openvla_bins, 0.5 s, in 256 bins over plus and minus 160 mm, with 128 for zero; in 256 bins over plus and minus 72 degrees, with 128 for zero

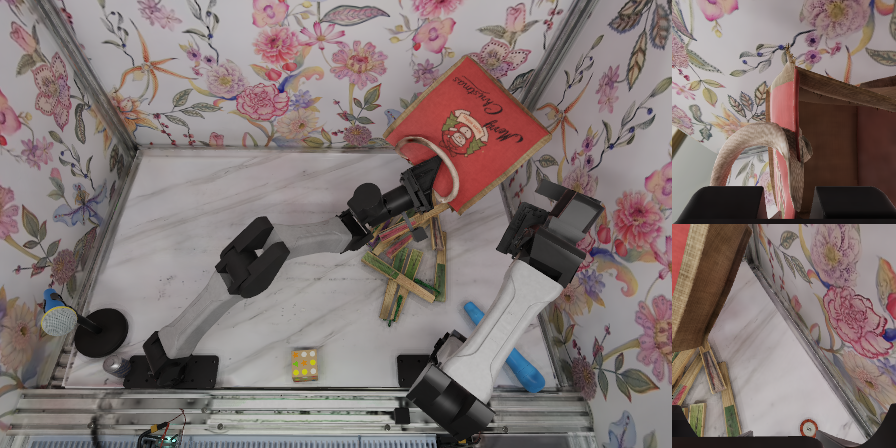R 367 56 776, 33 -14 93, 87 42 -25, 53. L 219 -142 854, 89 -45 -11, 12 0 99, 6. Camera 932, 2 -54 -84

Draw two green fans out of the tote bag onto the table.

128 128 128 128 128 128 184 128 127 127 128 128 128 0
